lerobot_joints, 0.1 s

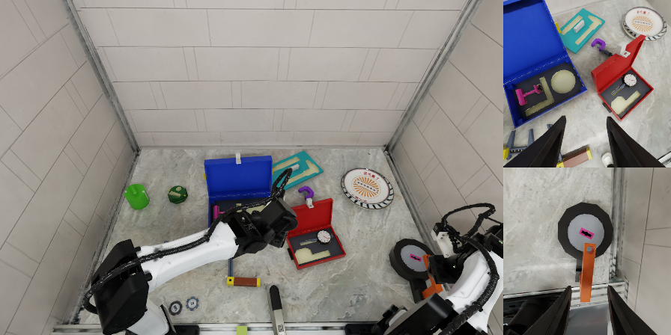R joints -54 60 52 -66 -7 -52, 136 -460 142, 24 -13 -96, -3 -99 13, 48. L joints -56 89 69 -33 -20 -26, 266 -3 172, 59 -27 -76, -41 -91 1, 57. Camera -122 66 886, 65 -1 -76, -1 -100 1
{"right_j1.pos": -54.1, "right_j2.pos": 60.4, "right_j3.pos": 51.7, "right_j4.pos": -65.9, "right_j5.pos": -7.1, "right_j6.pos": -52.4, "right_grip.pos": 53, "left_j1.pos": -55.9, "left_j2.pos": 89.1, "left_j3.pos": 68.5, "left_j4.pos": -33.2, "left_j5.pos": -20.5, "left_j6.pos": -26.4, "left_grip.pos": 62}

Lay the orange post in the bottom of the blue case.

{"right_j1.pos": -58.6, "right_j2.pos": 61.9, "right_j3.pos": 52.7, "right_j4.pos": -71.4, "right_j5.pos": -10.1, "right_j6.pos": -54.3, "right_grip.pos": 53, "left_j1.pos": -55.9, "left_j2.pos": 89.1, "left_j3.pos": 68.5, "left_j4.pos": -33.2, "left_j5.pos": -20.5, "left_j6.pos": -26.4, "left_grip.pos": 62}
